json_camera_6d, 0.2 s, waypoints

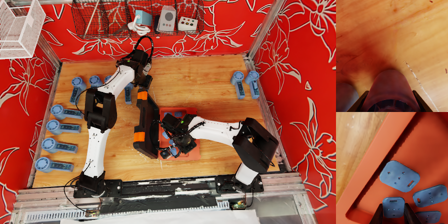R 68 161 893, 0 47 88, -58 -72 38, 27. L -130 -153 1035, 9 13 99, 93 35 -13, 58. Camera 888, 0 -47 -88
{"right": {"position": [0.068, 0.161, 0.893], "rotation": [-0.812, 0.515, -0.275, -0.584, -0.716, 0.383], "gripper": 0.027}, "left": {"position": [-0.130, -0.153, 1.035], "rotation": [0.361, -0.928, 0.093, 0.928, 0.348, -0.129], "gripper": 0.058}}

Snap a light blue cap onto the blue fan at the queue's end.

{"right": {"position": [0.069, 0.155, 0.881], "rotation": [-0.816, 0.514, -0.266, -0.579, -0.721, 0.381], "gripper": 0.020}, "left": {"position": [-0.129, -0.159, 1.022], "rotation": [0.370, -0.924, 0.097, 0.925, 0.357, -0.126], "gripper": 0.017}}
